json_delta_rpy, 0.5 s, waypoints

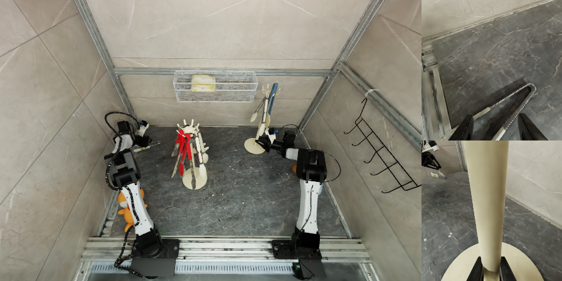R 579 -228 63, 48 86 -18, 87 -49 -5, 17. L 576 471 63, 64 -24 -73, -36 -93 -1, 47. Camera -114 72 885, 64 0 -77, 1 -100 1

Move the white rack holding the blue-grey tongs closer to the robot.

{"right": {"position": {"x": -1.6, "y": -0.1, "z": 35.8}, "rotation": {"roll": 0.1, "pitch": 0.9, "yaw": -0.1}, "grip": 0.00}, "left": {"position": {"x": 0.0, "y": 0.0, "z": -0.2}, "grip": 0.51}}
